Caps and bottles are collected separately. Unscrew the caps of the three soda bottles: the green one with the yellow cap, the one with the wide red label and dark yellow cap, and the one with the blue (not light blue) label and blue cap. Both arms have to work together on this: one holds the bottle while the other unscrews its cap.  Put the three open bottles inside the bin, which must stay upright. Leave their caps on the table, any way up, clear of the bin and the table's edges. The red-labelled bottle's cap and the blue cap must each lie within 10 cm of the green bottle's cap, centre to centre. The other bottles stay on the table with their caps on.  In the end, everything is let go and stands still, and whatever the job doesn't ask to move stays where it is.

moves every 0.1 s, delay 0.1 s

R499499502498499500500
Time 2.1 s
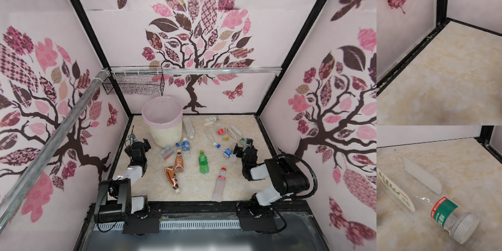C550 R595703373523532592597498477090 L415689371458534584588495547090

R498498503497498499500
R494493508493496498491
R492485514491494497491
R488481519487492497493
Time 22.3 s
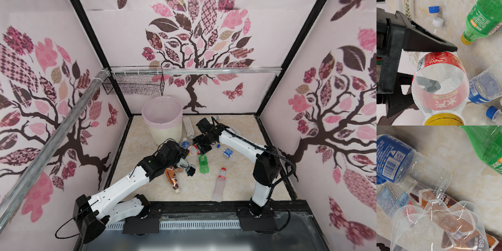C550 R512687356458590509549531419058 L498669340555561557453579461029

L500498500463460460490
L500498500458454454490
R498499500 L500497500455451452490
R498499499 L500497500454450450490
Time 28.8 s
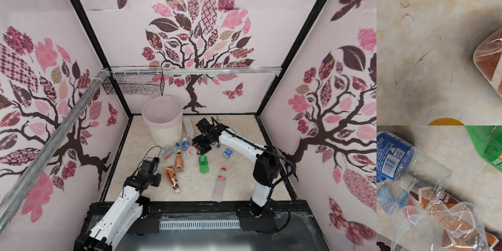C550 R511686356458590509549531419058 L451712323512590542597498476029

L496515496497502502490
L496513496497501501490
L497513496497501501490
L498514496
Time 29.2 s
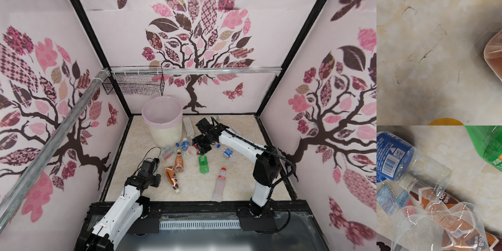C550 R511686356458590509549531419058 L450715323511590541597500475029

L499513495
L500510495
L500507496
L500507495
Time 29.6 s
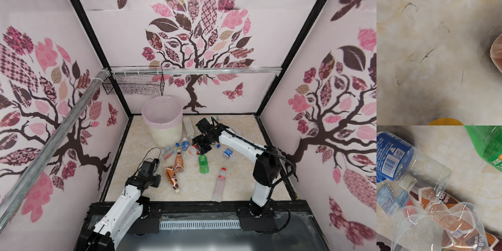C550 R511686356458590509549531419058 L449716323510591541597500475029

L500507495
L500507494
L500506495
L501504496
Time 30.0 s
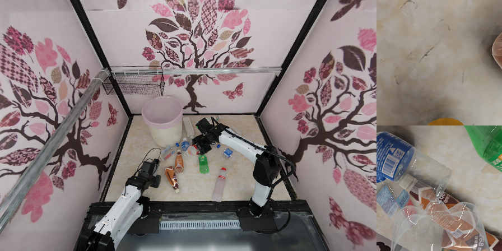C550 R511686356458590509549531419058 L449717322510591540597500475029

L501502498
hold
hold
hold
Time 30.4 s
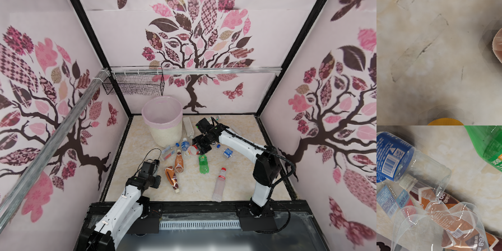C550 R511686356458590509549531419058 L449718322511591539597500475029

L500503500
L500505500
L500508500
L500508501
L500508502
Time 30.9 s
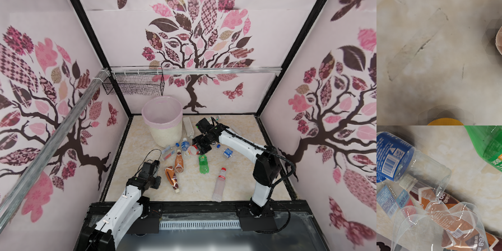C550 R511686356458590509549531419058 L449720321511592538597499474029

L501507503
L501507503
L501506503
L501507503
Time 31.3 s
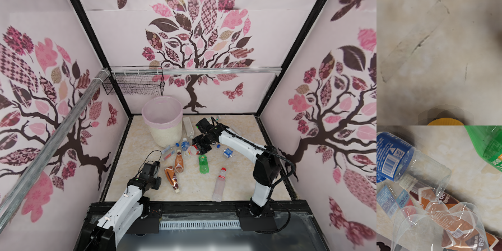C550 R511686356458590509549531419057 L449723321511592538597499474029

L500500500500500500490
hold
L500499500
L500498499
L500497499
L500497499
L500497499
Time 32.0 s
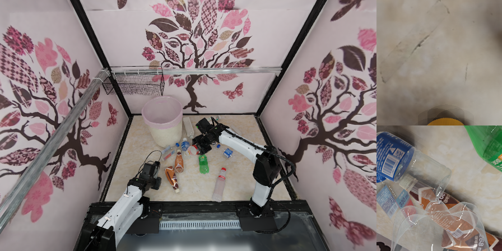C550 R511686356458590509549531419057 L449723321511592538597499474029

L500497498
L500497498500500500514
L500497498500500500514
L500498499499500500511
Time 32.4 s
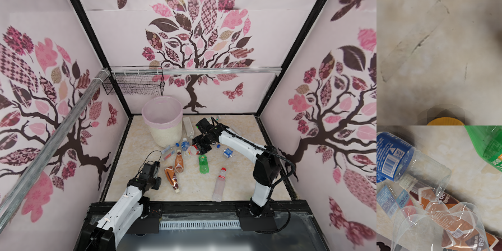C550 R511686356458590509549531419057 L449722321511592538597499474036

hold
hold
L500497502
L500492501
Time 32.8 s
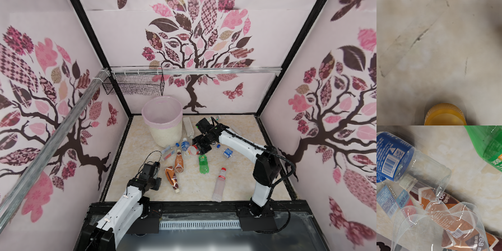C550 R511686356458590509549531419057 L449723320511592537597499474041

L500487499
L503477496504503499508
L506470494507505499508
L513468495511510497509
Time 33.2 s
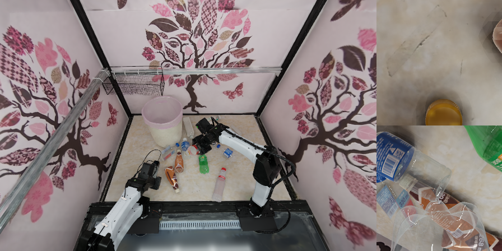C550 R511686356458590509549531419057 L449718320512591540596499473047

L519469497513513497506
L522472502515513496500
L524470507517512494500
L524466512520510492500
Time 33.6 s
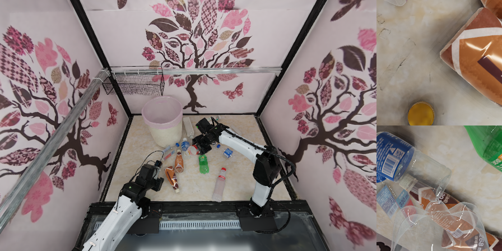C550 R511686356458590509549531419057 L456707320523583551591499459054

L526461516522510490500
L530456519524510488500
L532452522525509486500
L534448523526509484500
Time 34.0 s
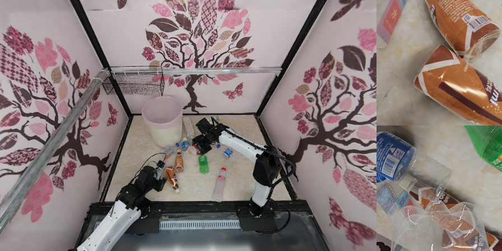C550 R511686356458590509549531419057 L464700321537572559585499448054

L535444524527508483500
L537441524528507481500
L539439523528507480500
L538438523528506478500
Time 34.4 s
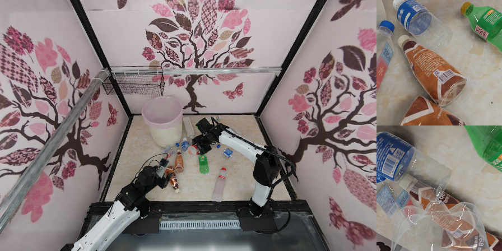C550 R511686356458590509549531419057 L474688325552553566579500438054

L536441523526505478500
L536444522525504477500
L537445520524504477500
L535451520521503479500
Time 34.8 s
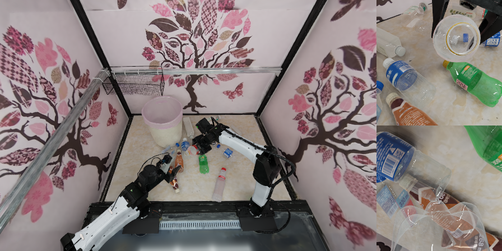C550 R511686356458590509549531419057 L485676330565531570573501432054

L530457520518502481500
L520463516515500484500
L515471513511499487500
L511477510509499489500
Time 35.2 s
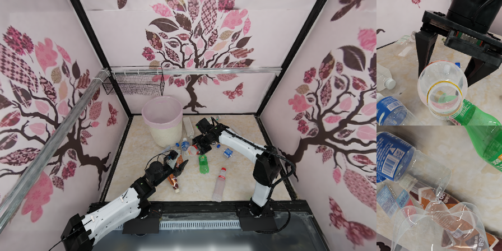C550 R511686356458590509549531419057 L494671336569519570571501429054

L510482510507499491500
L508483509506499492500
L506483507506499492500
L505483506505499493500
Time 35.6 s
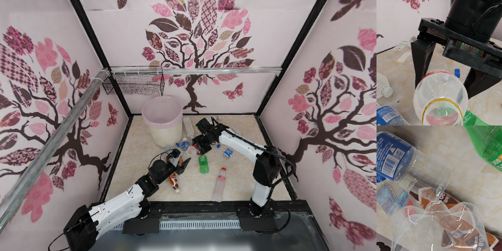C550 R511686356458590509549531419057 L497671338569517570571501429054

L504483506505499493500
L504484506504499493500
L504484506504499494500
L503482505504499493500
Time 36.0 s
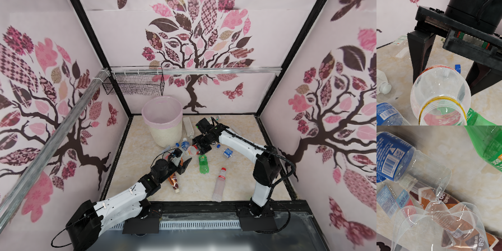C550 R511686356458590509549531419057 L499674339569520570571501429054

L502478504505499493500
L502476503506499492500
L502476503506499492500
L502478503506499493500
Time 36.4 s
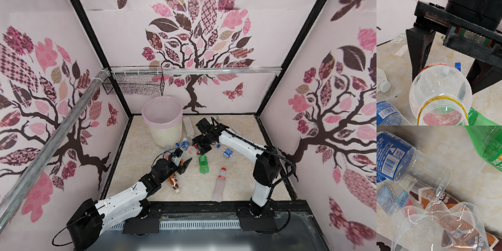C550 R511686356458590509549531419057 L499675340569521569571501429054

L501478503506499493500
L501480503505499493500
L501484502504499495500
L500489501503499496500
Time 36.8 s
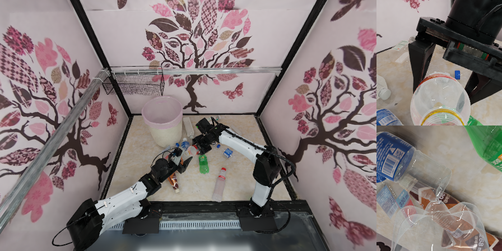C550 R511686356458590509549531419057 L500671340570516570571500429054

L500494500
hold
hold
L500503499
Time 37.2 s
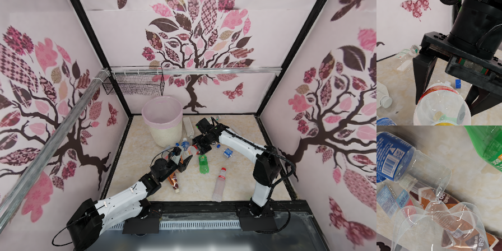C550 R511686356458590509549531419057 L499668341569512571572499430054

L500503499
L500503499
L500503499
L500503499
L500503499
L500503499
L500503499
L500504499
L500504500
L500503500
L499504500
L499504500
L498506501499500501492
L497509502499499501492
L497508502499499501461
L498506502500499501465
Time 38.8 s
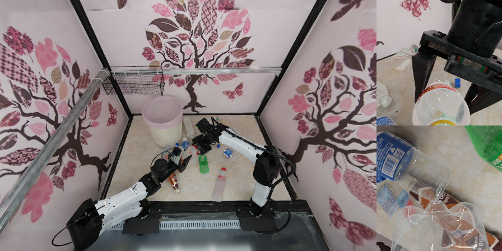C550 R511686356458590509549531419057 L499669340569512571572499430039

L499501502500499500481
L499501502500500500490
L499501502500500500490
L499501502500500500490
hold
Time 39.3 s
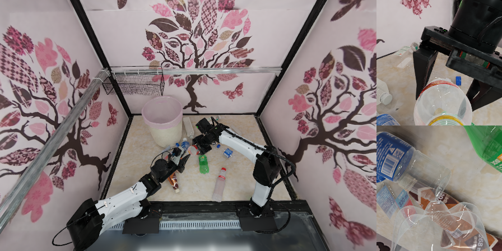C550 R512687356458590509549531419057 L499670341569513571572499430023

hold
R499500500500500500525
R499500500500500500525
R499500500500500500517
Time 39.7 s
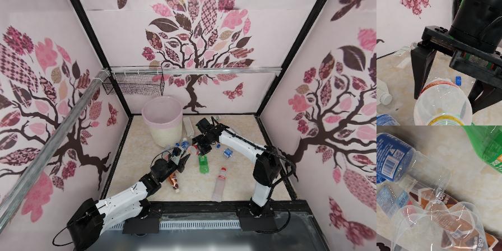C550 R512687356458590509549531419072 L499670341569513571572499430023

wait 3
R503495501500501500500
R507491502500502500500
R517481504500503500500 L497496496
R526471507501504499500 L494492493
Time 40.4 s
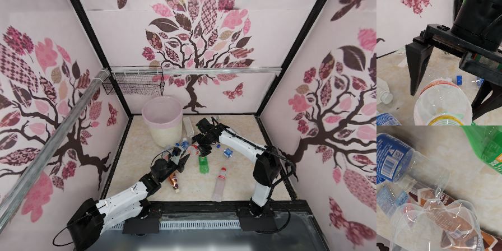C550 R512686356459591509549530418081 L499671341569513571572499430023

R534466511504501498505 L488482489500499500490
R536466512506497496505 L483477488
R532479509507490494505 L481471493497497503490
R528491507507485491500 L481464500496495504490
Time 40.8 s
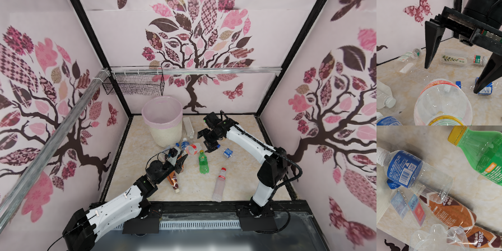C550 R522677360459590513546533418085 L495664338569509572572499431023

R522499505506484491500 L485468503495495505490
R519501506506483491500 L486471506494495505490
R518501507506482491500 L487475510492494506490
R518503508507482491500 L487470514492493506490
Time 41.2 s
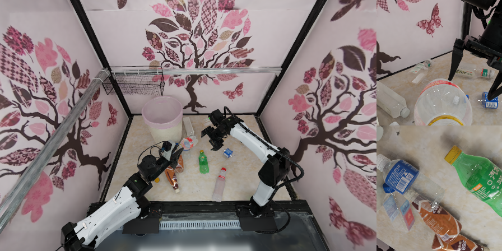C550 R528676361464592513558534426087 L490649339564508576577499436023

R518506508506481490500 L488466515493494505490
R517509508505481490500 L487466514493494504490
R517510508505481490500 L487467513493494504490
R512509507503486492500 L492480506494497504490
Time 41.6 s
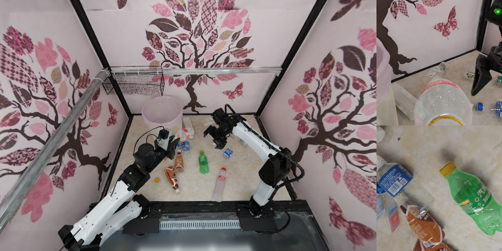C550 R533676362468594514572534439087 L485637346557513581582499443023

R512511507503485492500 L492479507494497503490
R512512507502484491500 L489479510493496504490
R514514508502483491500 L486467514494494503490
R515515508502482490500 L484461515495494502490
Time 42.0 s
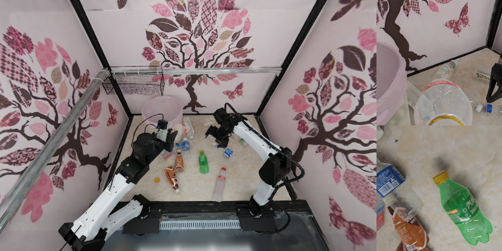C550 R537677363471595514581532451087 L483629351551519584586499448023

R516514507502481490500 L483466515494493502490
R515514506502480490500 L482473517493493503490
R515514506501480490500 L479481520491492504490
R515515506501480490500 L476486523491491504490
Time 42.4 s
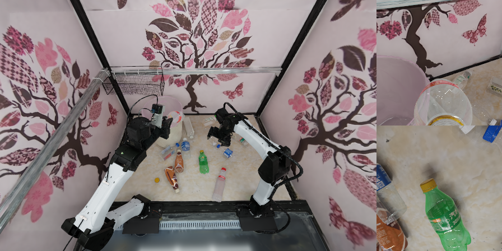C550 R541679365476596513590527466087 L477616359542521588590499457023

R514515506500480491500 L476489522491491504490
R514514506500480491500 L475496523490491504490
R514515505500480491500 L474500524490491504490
R514514505500480491500 L472503525490491504490
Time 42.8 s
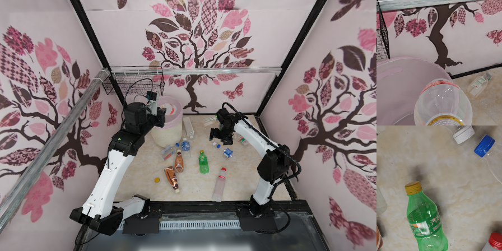C550 R545682366480597511596522482087 L469611369530528591595499469023

R516515505500478491500 L472507526489491504490
R518517505499475490500 L473508526489491504490
R515516504498480491500 L482507516492495503490
R515518503497479491500 L487507509493497503490
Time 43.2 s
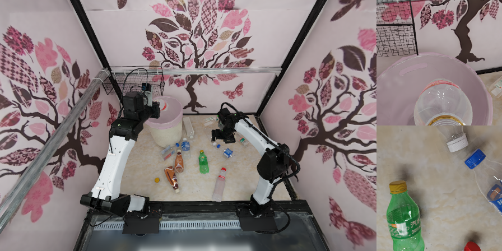C550 R549683367484598510599516502087 L459613380519536591598499480023

R516518503497476491500 L489505504495498502490
R519518503497473490500 L493499502497499502490
R521519504496472490500 L496499499
R521520503495471490500 L500499497
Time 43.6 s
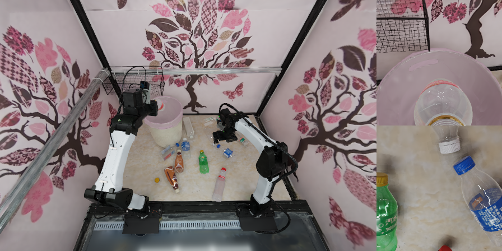C550 R553686368489599507597509522087 L456615383515540590599499484023

R521520503495470490500 L500498496
R515515502495477492500 L500498496
R514513501495479493500 L500498496
R512512501495480494500 L500499497
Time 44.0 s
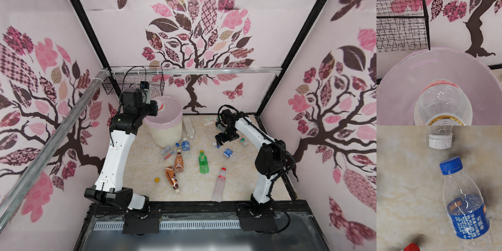C550 R558690369495600504589503545087 L456614383515541590599500484023

R513513501495481494500
R511512501495486495500
R510511501495487495500
R510511500494487496500
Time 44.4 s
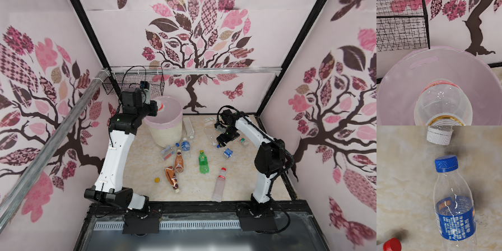C550 R561691370498600502582501558087 L456614382515542590599501483023

R511512500494486495500
R509511499494490496500
R508511499494491496500
R507510499494492497500
